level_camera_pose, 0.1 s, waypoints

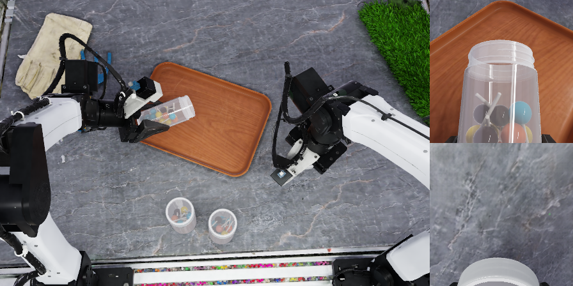R 204 806 275, 0 100 0, -68 0 74, 56. L -115 799 364, 83 52 19, 26 -7 -96, 55. Camera 864, 1 94 35, 100 -1 0
R551702319500600500432500574056 L471700341583552519526493404055

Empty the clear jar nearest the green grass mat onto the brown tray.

R552701318500600500432500574015 L472699340585550517524491403013
